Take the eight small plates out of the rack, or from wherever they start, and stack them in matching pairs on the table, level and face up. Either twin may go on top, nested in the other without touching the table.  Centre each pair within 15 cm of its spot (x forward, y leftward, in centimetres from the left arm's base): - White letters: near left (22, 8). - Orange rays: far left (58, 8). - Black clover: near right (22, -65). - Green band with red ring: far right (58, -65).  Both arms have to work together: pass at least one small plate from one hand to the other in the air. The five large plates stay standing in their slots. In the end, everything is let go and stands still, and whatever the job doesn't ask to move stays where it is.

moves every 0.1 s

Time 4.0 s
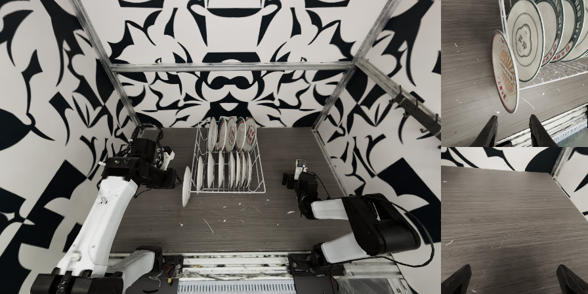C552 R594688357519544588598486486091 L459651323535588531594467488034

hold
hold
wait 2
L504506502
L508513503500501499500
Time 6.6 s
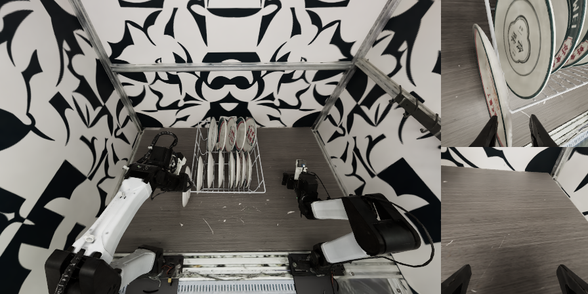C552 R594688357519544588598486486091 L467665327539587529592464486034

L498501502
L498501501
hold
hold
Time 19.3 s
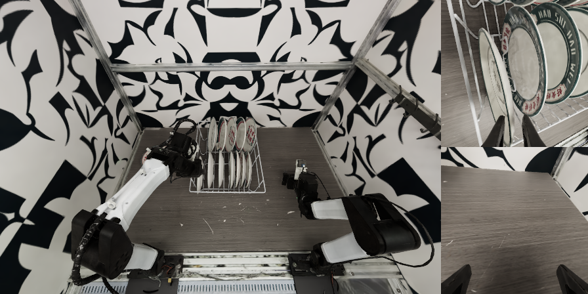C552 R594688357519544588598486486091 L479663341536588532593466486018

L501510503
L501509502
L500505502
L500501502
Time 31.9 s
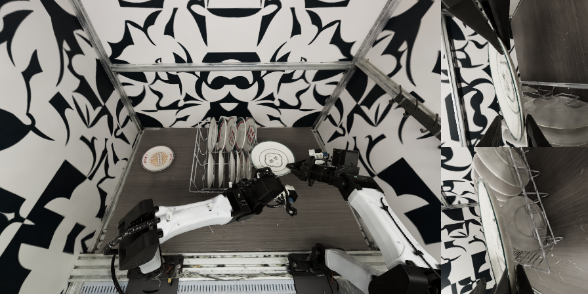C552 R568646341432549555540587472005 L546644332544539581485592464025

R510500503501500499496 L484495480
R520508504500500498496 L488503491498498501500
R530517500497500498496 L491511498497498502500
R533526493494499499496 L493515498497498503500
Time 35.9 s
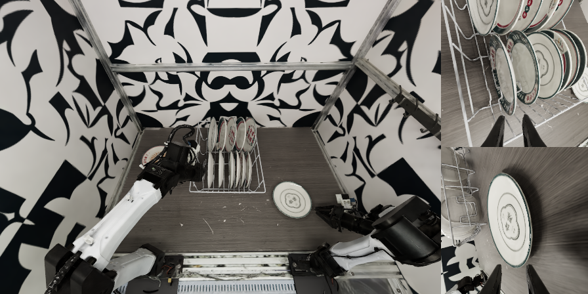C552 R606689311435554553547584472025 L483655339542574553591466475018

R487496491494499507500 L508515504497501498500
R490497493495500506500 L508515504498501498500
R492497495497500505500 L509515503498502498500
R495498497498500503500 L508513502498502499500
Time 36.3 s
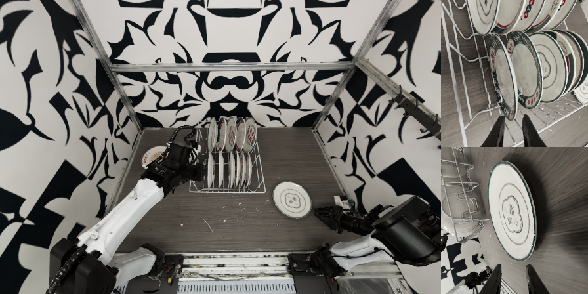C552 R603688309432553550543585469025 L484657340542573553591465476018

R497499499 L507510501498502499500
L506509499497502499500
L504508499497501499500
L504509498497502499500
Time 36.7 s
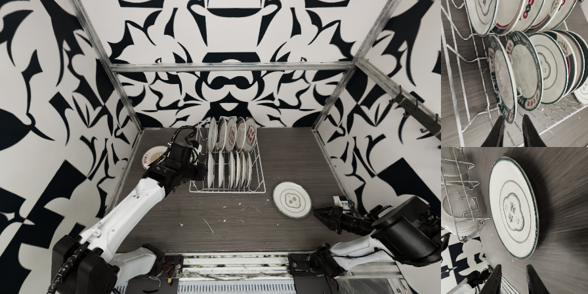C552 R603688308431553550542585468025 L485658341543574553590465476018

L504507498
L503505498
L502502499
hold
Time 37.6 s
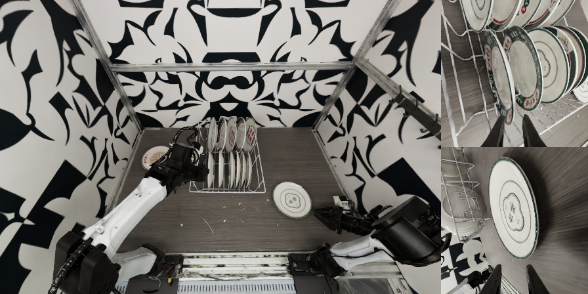C552 R603688308431553550542585468025 L486660341545574550590463475018

L506514505
L506511507
L505505510
L505504510503498500500
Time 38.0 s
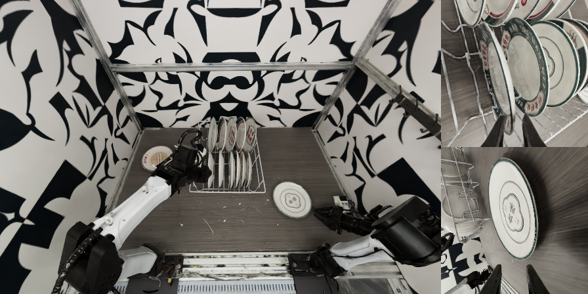C552 R603688308431553550542585468025 L488665342545575549589463474018

L504505509
L503505508
L502505509
L501505509
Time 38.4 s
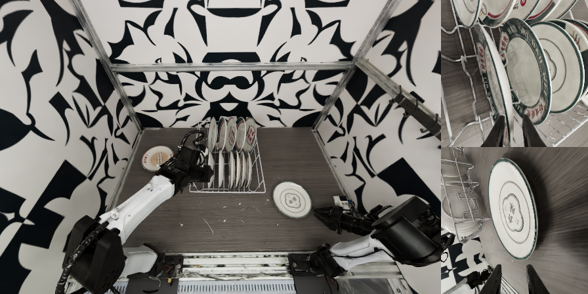C552 R603688308431553550542585468025 L490667343545574549589463474018

L501505507
L500502506
L499500504
L498499504
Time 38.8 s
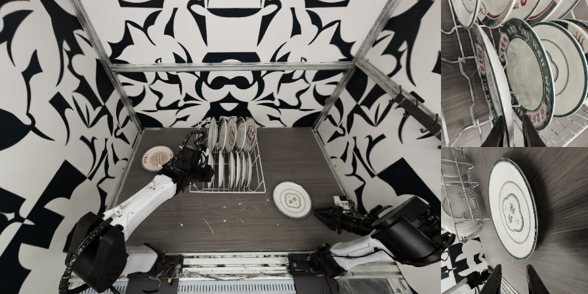C552 R603688308431553550542585468025 L491668344545574550589463474018

L497499503
L497500503
L497500503
L498500502
L498500501
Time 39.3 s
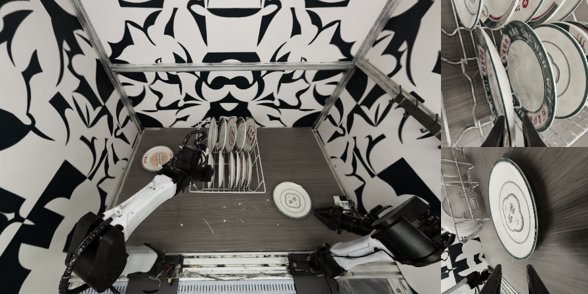C552 R603688308431553550542585468025 L491668345544574551590464475018

hold
hold
hold
hold
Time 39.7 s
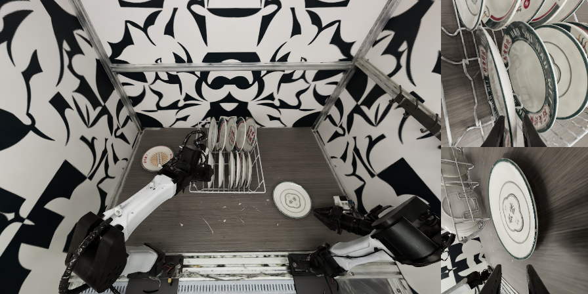C552 R603688308431553550542585468025 L490668345544574551590464475018

L500500500500501500482
L500500500500501500482
L500500500499500499495
L501500499499501499495
L501500499499501499495
hold
L502500499
L496496499499501494495
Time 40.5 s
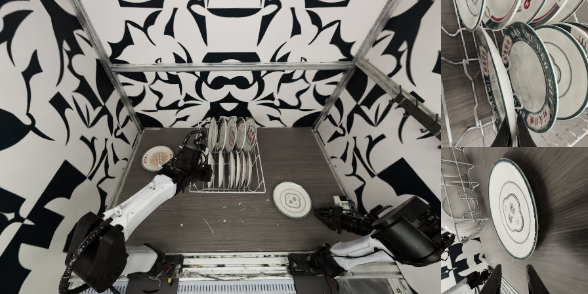C552 R603688308432553550542585468025 L490668345543574551590464475005

L491492499499501488495
L490486498500501487495
L492480497501501488495
L497465497501501492495
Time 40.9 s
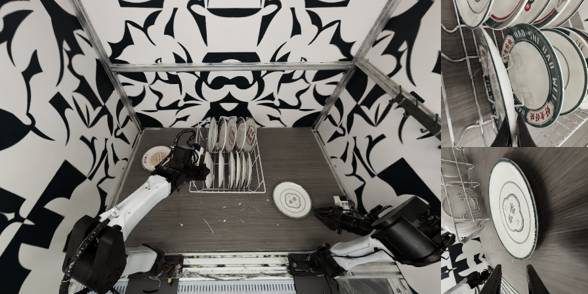C552 R603688308432553550542585468025 L487667345551571548586454477005

L499450498503501495495
L501435501505500496495
L501423504507500497495
L499422500508499502495
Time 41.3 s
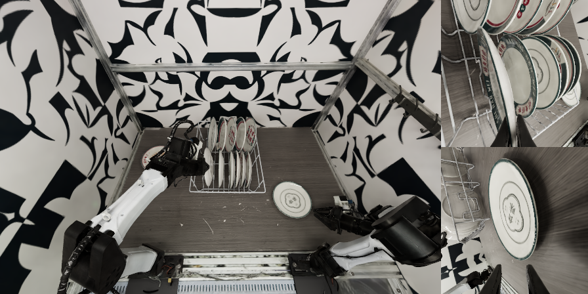C552 R603688308432553550542585468025 L487655345552571546585452478005

L497427495507499508495
L490439486506497517495
L486451478504497523495
L482467476503496528495
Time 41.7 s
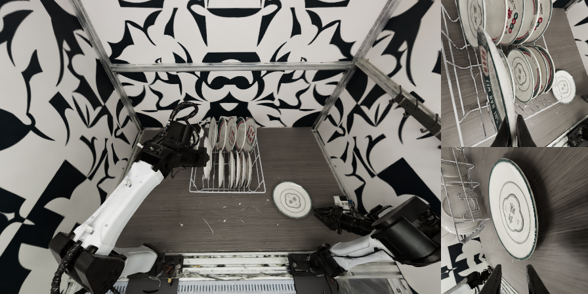C552 R603688308432553550542585468025 L488636341544575549590464476005

L478479477502496531495
L477491480502496533495
L477495483502496533495
L476498486504496533495
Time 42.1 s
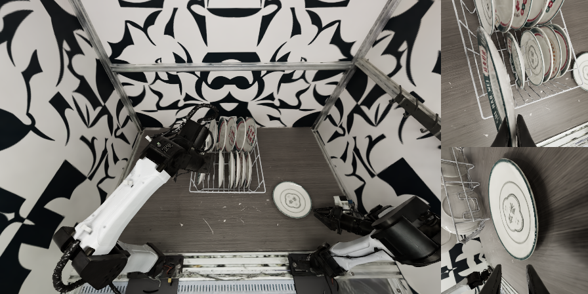C552 R603688308432553550542585468025 L487635333521587545596490475005

L476498488506496532495
L473501488507495532495
L472502488508494532495
L468506487510493531495
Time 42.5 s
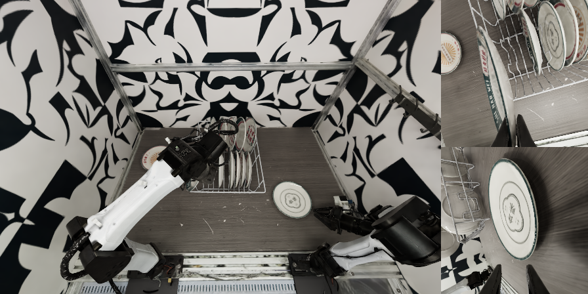C552 R603688308432553550542585468025 L485640326497589545595517472005

L465512485510493532495
L461518483510494530495
L459516483511494528495
L460513484512495524495
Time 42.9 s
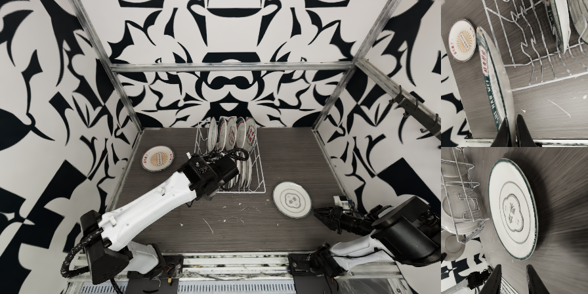C552 R603688308432553550542585468025 L479652318473586544586542472005

L461509485514496521495
L462508486513498519495
L463510487513499518495
L465511489512500517495
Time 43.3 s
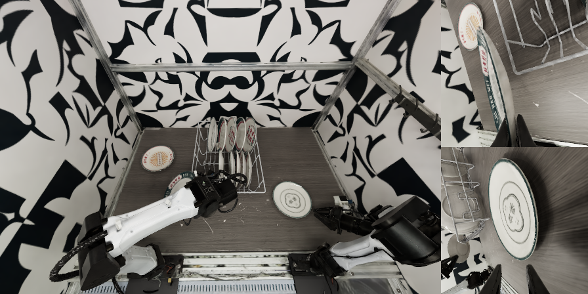C552 R603688308432553550542585468025 L471662310459579545578556473005

L468513489511501517495
L470513491510501516495
L471514492510502516495
L471515493509502517495
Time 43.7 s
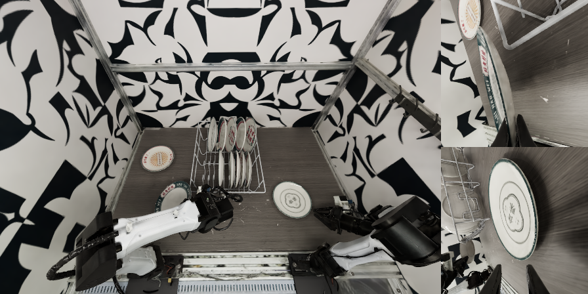C552 R603688308432553550542585468025 L464673304450574545570565471005

L472517493508503518495
L474519495507503519495
L476521497506503521495
L480523501506502521495
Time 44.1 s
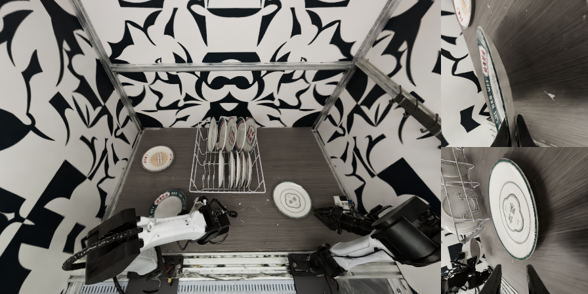C552 R603688308432553550542585468025 L458684298439567543560574469005

L484524505506502521495
L489524509506502518495
L492524511507502514495
L494516511507503510495
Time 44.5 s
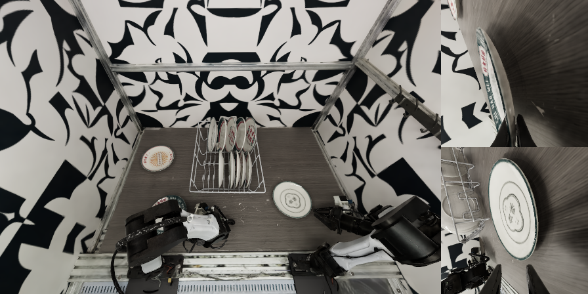C552 R603688308432553550542585468025 L455696298430557542548582469005

L495511510507504507495
L498506507506503503495
L500503505505502501495
L500501504503501500521
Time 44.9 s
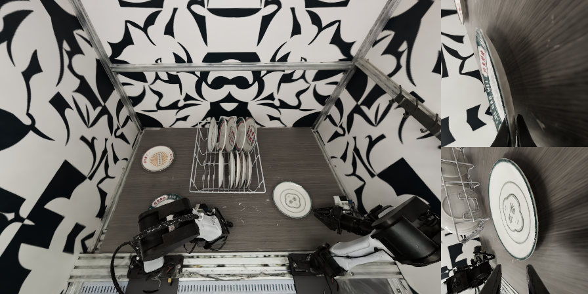C552 R603688308432553550542585468025 L454699300428552545544585471007

L500500503503500499521
L499499503502501500516
L496495501501501503500
L496495501501501503500
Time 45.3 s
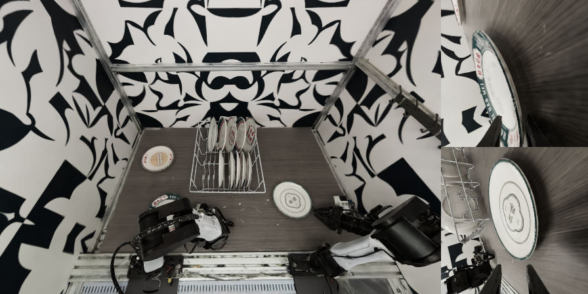C552 R603688308432553550542585468025 L455700300429554546546584472025

L496496501501501503500
L503495497501501503500
L510494493
L514489490
L516485488
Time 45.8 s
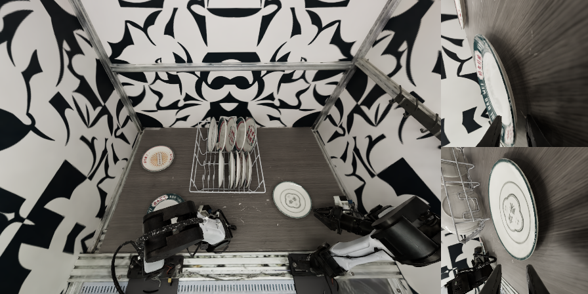C552 R603688308432553550542585468025 L458699299430553549545585473025

L511471488499498502500
L507459488498497503500
L507453496498497496500
L508451504498498488500
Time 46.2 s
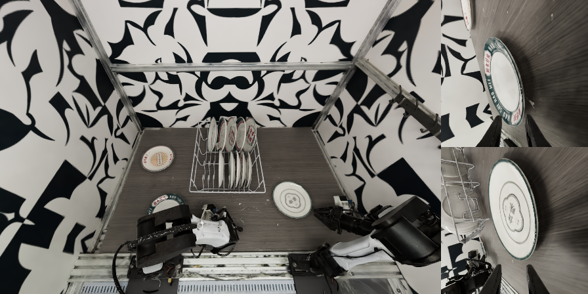C552 R603688308432553550542585468025 L464691297433556549550582474025

L510457511498498482500
L511464515497499481500
L514470518496500481500
L518474519496502480500
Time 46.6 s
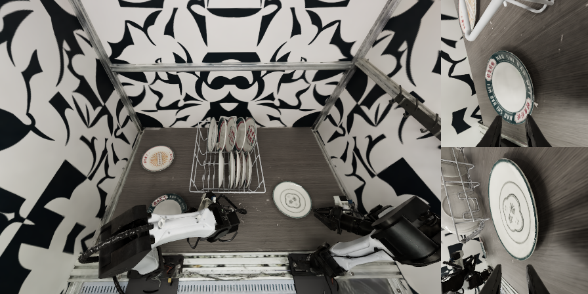C552 R603688308432553550542585468025 L468680303446570547569569477025

L522475521498503477493
L526475522499503475493
L528475523499504473495
L530474524500504472500
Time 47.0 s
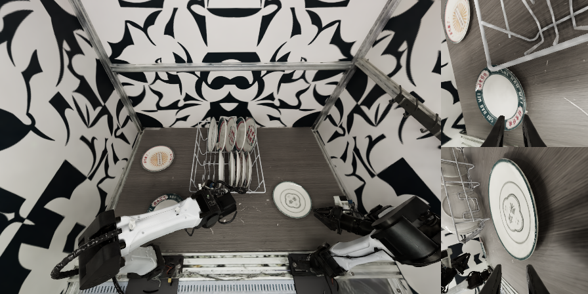C552 R603688308432553550542585468025 L472674308461579546582553479018

L531473525500505471500
L532472525501505471500
L533470526502505470500
L534469527503506469500
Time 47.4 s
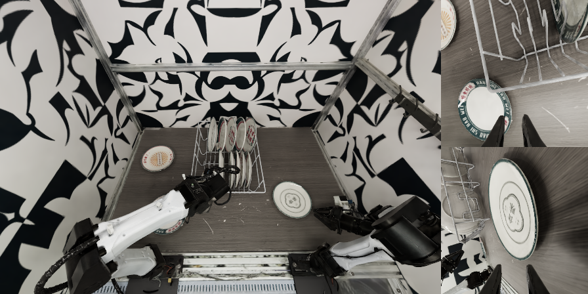C552 R603688308432553550542585468025 L478668316484588545594528480018

L534466528504506468500
L535464529505506468500
L535462529506506467500
L535460530507506467500
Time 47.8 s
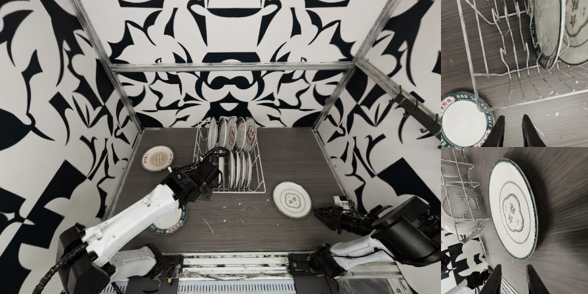C552 R603688308432553550542585468025 L483663323506589545598503481018

L535460530507507466500
L536458532508507465500
L537466531509507469500
L536473529510507474500
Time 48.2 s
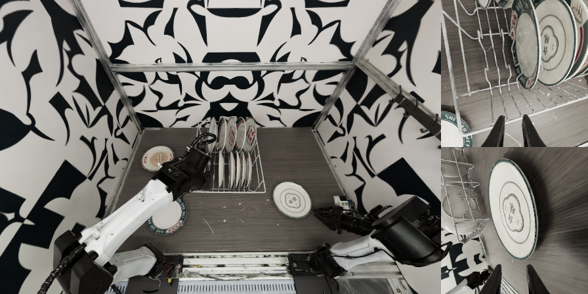C552 R603688308432553550542585468025 L489659331529584547596477482018

L534480526509507478500
L526486520507506485500
L520492516506505490500
L517493513506504492500
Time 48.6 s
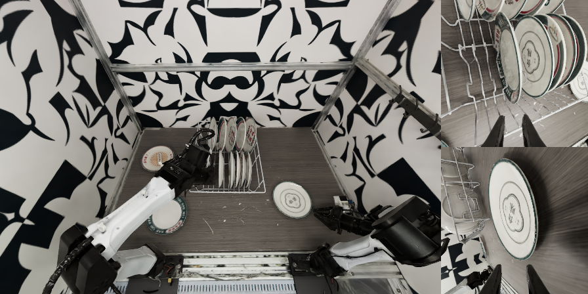C552 R603688308432553550542585468025 L494658335539579548592468478018

L515495513506503493500
L514496512505503494500
L514495512505503495500
L514494512505502495500
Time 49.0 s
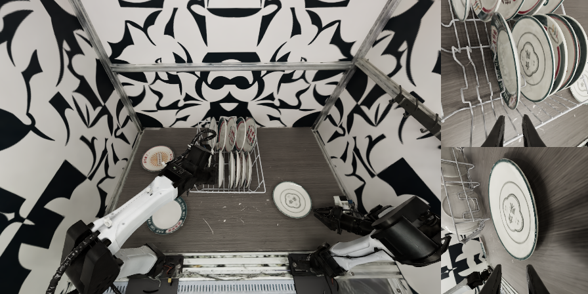C552 R603688308432553550542585468025 L495660337540578548592467478018

L513495512505502495500
L512493511505502495500
L510492509505502495500
L509490507505502496500
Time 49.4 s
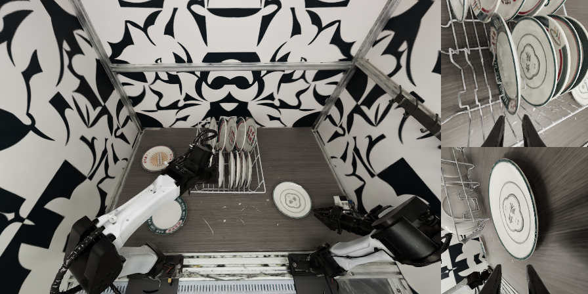C552 R603688308432553550542585468025 L496662338540578548592466478018

L509489507505503496500
L509489506505503496500
L508489507505502496500
L508490506505502496500
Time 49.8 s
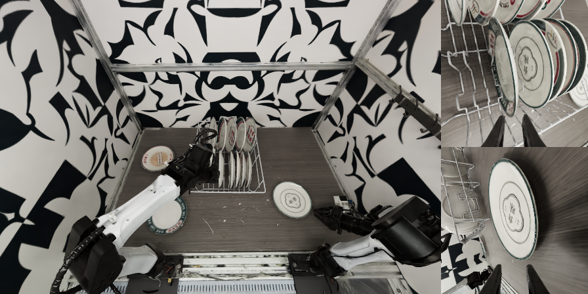C552 R603688308432553550542585468025 L497661339541577549591465478018

L506492504504502497500
L503495502502502498500
L501497501
hold
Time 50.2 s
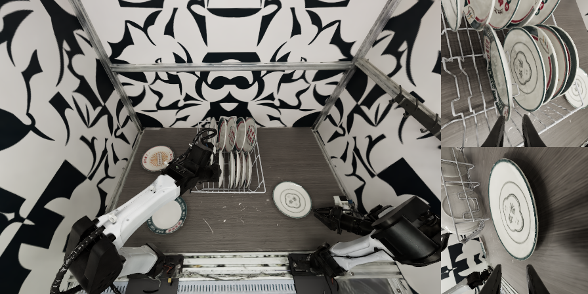C552 R603688308432553550542585468025 L499660340544574550590463475018

hold
hold
hold
L501505506500500499500
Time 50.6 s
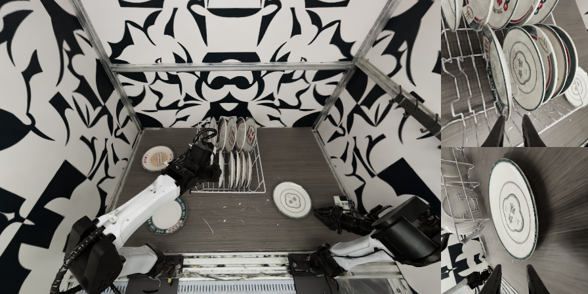C552 R603688308432553550542585468025 L499660340545574550589464474018

L502510512500500497500
L502511513500500497500
L503514512
L505514508
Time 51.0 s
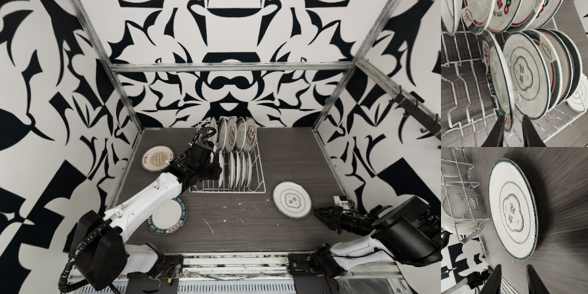C552 R603688308432553550542585468025 L499661343546573550589462474018

L506513506
L505513505
L504512504
L504512504
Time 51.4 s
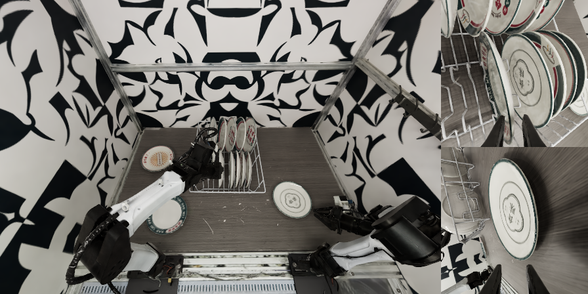C552 R603688308432553550542585468025 L501664346547572551588461474018

L504513504
L504513503
L502511502
L501509501
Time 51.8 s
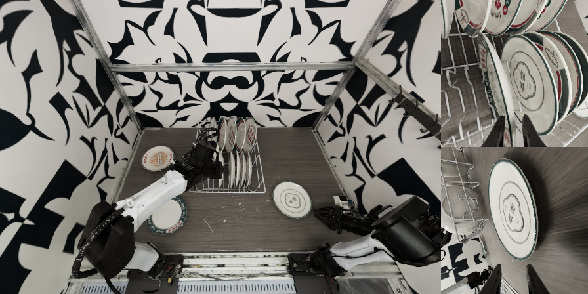C552 R603688308432553550542585468025 L502665347547572551588461474018

L500507500
L500507499
L499508499
L499508498
L499507498
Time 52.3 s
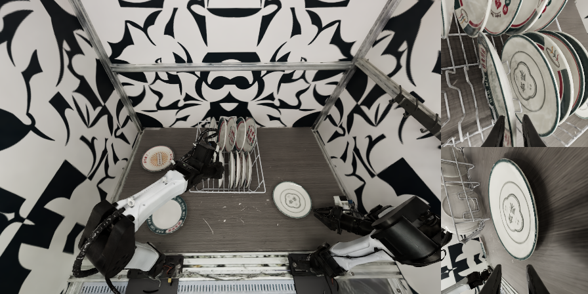C552 R603688308432553550542585468025 L502666347547572551588461474018

L499505499
hold
hold
hold
hold
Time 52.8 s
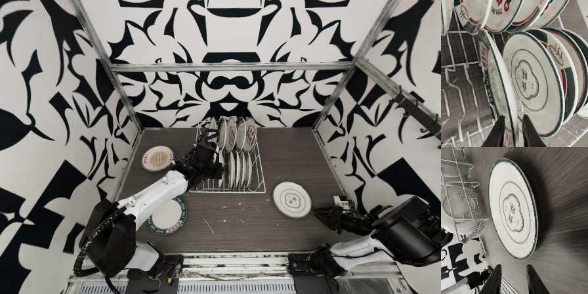C552 R603688308432553550542585468025 L502667347546573550589461474018

L500500500500499500482
L500500500500499500482
L500500500500500500495
hold
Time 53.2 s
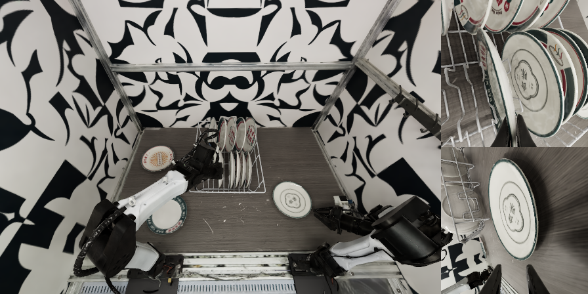C552 R603688308432553550542585468025 L502667347547573550588461475005

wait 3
L495496500500500495496
L490491500500500490496
L491484498500500490496
L493477498500501491496
